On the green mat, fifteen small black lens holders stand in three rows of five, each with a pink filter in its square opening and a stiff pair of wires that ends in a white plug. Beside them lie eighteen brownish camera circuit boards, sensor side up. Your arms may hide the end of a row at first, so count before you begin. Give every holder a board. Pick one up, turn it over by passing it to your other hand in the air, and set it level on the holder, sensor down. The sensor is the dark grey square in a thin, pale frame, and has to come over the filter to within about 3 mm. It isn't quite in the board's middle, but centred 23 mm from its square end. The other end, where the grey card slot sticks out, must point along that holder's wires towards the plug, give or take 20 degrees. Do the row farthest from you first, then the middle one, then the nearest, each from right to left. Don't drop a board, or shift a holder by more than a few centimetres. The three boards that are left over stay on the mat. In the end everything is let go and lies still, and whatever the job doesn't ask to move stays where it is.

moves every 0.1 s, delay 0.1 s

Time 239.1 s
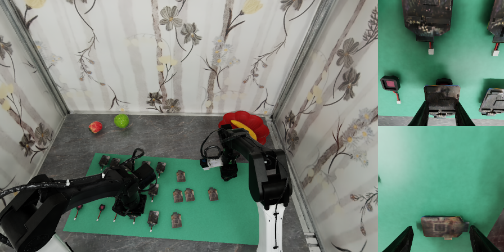C548 R545715377502600497496503600070 L451712330497600497600503493033

R499506503 L503505504
R499505503 L502506503
R500504503 L502507502
R500503503 L501506501
R499503503 L500505500
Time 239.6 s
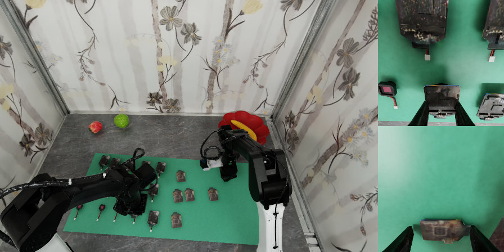C548 R545716377502600498496502600070 L452713331498600498600502493033

R500503503 L500504500
R500502502 L500503500
L500503500
hold
hold
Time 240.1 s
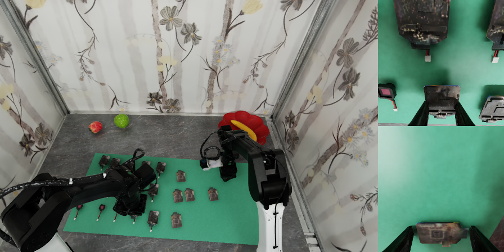C548 R545716378502600499496501600070 L452714331498600497600502493033

hold
hold
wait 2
L499500501
hold
hold
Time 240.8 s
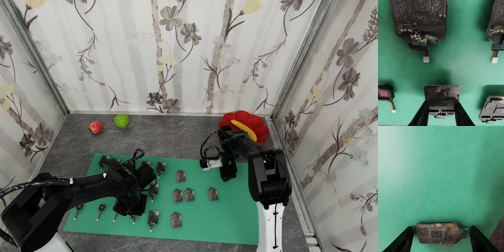C548 R545716378502600499496501600070 L452714331499600497600501493033

hold
hold
hold
R500499499500500500473 L500499501500500500521
R500499499500500500473 L500499501500500500521
R500499500500500500486 L501499501500500500515
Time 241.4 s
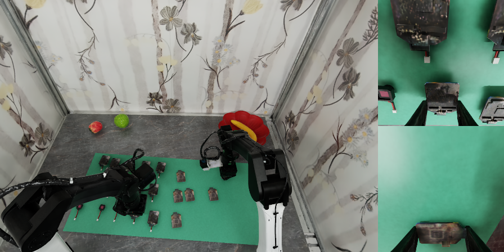C548 R545716378502600499496501600051 L452714331499600497600501493051

R500499500500500500492 L501499502
R500499500500500500492 L501499502
R500499500500500500492 L501499502
L501498502
L501498502
R500492500 L501491502
R500485500 L501485501
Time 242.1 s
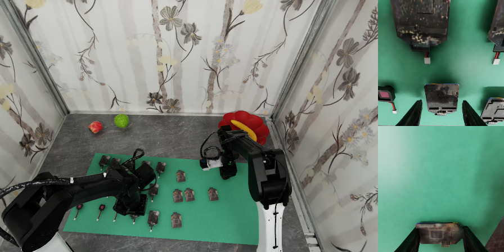C548 R545716378502600499496501600051 L452714332499600497600501493052

R500474500 L500475499
R500463501 L498467497
R497459502503507506490 L498468496503503493500
R495459500505513511490 L498473495506505486500
R488458494506518515490 L499478494508507482530
